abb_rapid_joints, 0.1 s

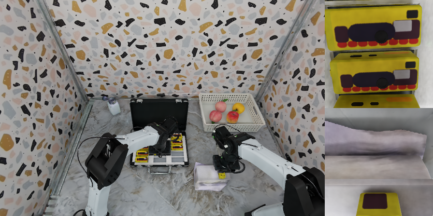R joints 22 83 55 -62 -1 21, 213 -217 82, 0 0 -100, 2 -100 0, 24. L joints -40 115 82 -49 -8 -39, 325 62 40, 20 0 -98, 1 -100 0, 60. Camera -126 47 873, 67 0 -74, 1 -100 0
T_ROB_R: MoveAbsJ [21.7,82.6,54.9,-62.4,-0.8,20.8], vmax, fine, tool0;
T_ROB_R: g_MoveTo 24.3;
T_ROB_L: MoveAbsJ [-40.1,114.8,81.9,-48.7,-7.7,-39.5], vmax, fine, tool0;
T_ROB_L: g_MoveTo 59.8;

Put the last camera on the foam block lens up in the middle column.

T_ROB_R: g_MoveTo 15.0;
T_ROB_L: MoveAbsJ [-40.2,115.8,82.0,-48.6,-8.0,-39.5], vmax, fine, tool0;
T_ROB_L: g_MoveTo 47.1;
